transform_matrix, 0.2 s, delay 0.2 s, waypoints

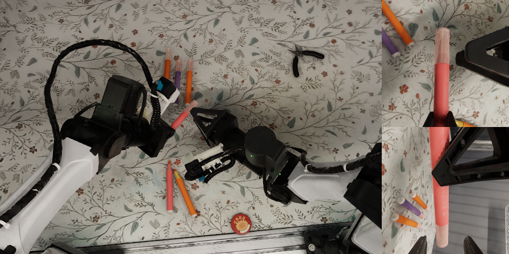R 298 12 120, 69 68 -23, 15 17 97, 36. L 273 83 115, 20 -55 -81, -68 -67 29, 14. Camera 50 46 849, 30 -2 -96, -9 -100 -1
right matrix: -0.706 0.154 0.692 0.298 0.708 0.174 0.684 0.012 -0.015 0.973 -0.232 0.120; gripper: 0.036
left matrix: 0.703 -0.682 0.201 0.273 -0.493 -0.671 -0.553 0.083 0.512 0.290 -0.809 0.115; gripper: 0.014

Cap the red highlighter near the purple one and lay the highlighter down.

right matrix: -0.569 0.421 0.706 0.283 0.812 0.150 0.565 -0.037 0.132 0.895 -0.427 0.120
left matrix: 0.773 -0.564 0.289 0.301 -0.409 -0.792 -0.453 0.060 0.484 0.232 -0.844 0.095; gripper: 0.000
